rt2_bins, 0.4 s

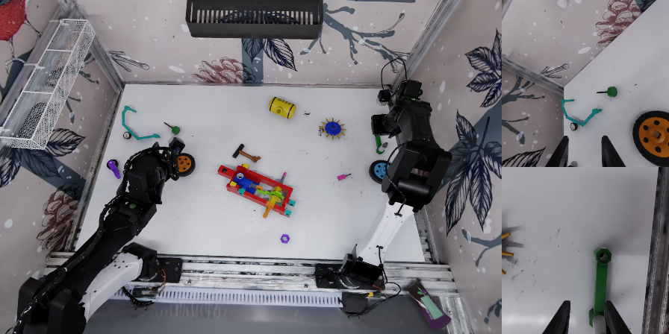R 486 -445 77, 38 -5 -92, 6 -99 8, 31. L 319 270 192, 94 12 -31, -14 -69 -70, 28. Camera -100 -22 908, 45 3 -89, 4 -100 -1

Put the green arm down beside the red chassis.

0 133 121 120 124 133 123 167 128 128 128 128 128 128 178
